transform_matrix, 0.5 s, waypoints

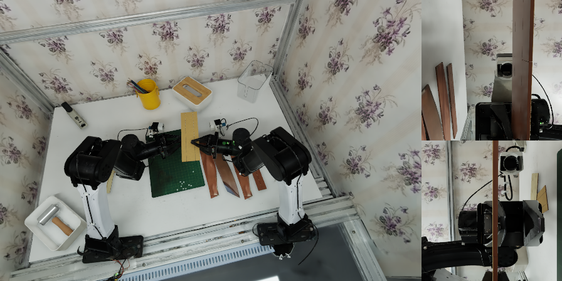R 332 -3 137, 25 97 -2, -2 -1 -100, 2. L 362 54 112, 26 -96 -1, 1 0 100, 28. Camera -96 -36 877, 50 -3 -86, -9 -100 -1
right matrix: 0.967 -0.020 0.255 0.332 -0.255 -0.011 0.967 -0.003 -0.016 -1.000 -0.016 0.137; gripper: 0.002
left matrix: 0.964 0.013 0.264 0.362 0.264 -0.003 -0.964 0.054 -0.011 1.000 -0.006 0.112; gripper: 0.028

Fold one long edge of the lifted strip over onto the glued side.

right matrix: 0.966 -0.029 0.256 0.332 -0.256 -0.007 0.967 -0.003 -0.027 -1.000 -0.015 0.137; gripper: 0.000
left matrix: 0.965 0.015 0.263 0.361 0.263 -0.008 -0.965 0.054 -0.013 1.000 -0.012 0.127
